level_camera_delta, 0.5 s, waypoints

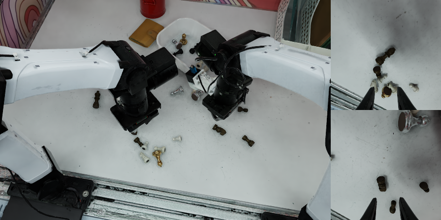R 147 648 355, 2 100 0, 69 -2 72, 32. L -62 643 320, 2 100 1, 80 -2 59, 34. Camera 717, 0 87 49, 100 -1 0

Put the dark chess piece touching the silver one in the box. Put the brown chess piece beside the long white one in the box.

R497509488499485501501 L490511484499483503501
